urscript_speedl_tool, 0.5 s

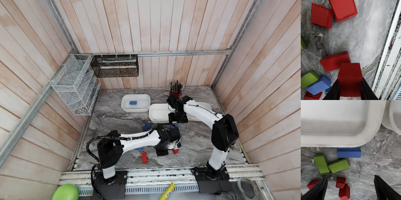R 166 782 432, 1 100 7, 100 -1 3, 77. L 50 815 249, 4 100 1, 12 0 -99, 31. Camera 897, -2 78 63, 100 2 0

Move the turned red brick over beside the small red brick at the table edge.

speedl(in_tool([0.000, 0.000, 0.000, 0.00, 0.00, 0.00]), a=5) # right
rq_move(48) # right
speedl(in_tool([0.053, 0.043, 0.042, -0.03, 0.01, 0.36]), a=5) # left
rq_move(255) # left
